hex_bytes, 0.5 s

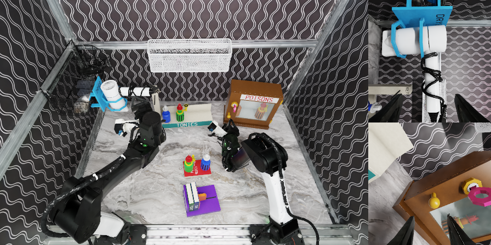R 228 802 630, 16 1 99, 47 -88 -7, 45. L -191 557 529, -51 0 86, 0 -100 0, 74. Camera 888, -1 78 62, 100 1 0

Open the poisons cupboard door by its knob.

8077FD7F480881480784880080080080080080033E
